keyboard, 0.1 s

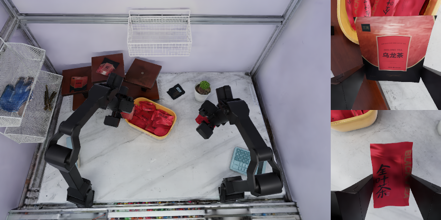R 204 836 400, -28 93 22, 65 1 76, 46. L -194 855 474, 12 96 25, -22 27 -94, 74. Camera 967, 2 87 49, 100 -2 0

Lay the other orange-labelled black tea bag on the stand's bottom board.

R> a22 w2 q1 x5 L> a11 r1 s8 q7 l5 x2
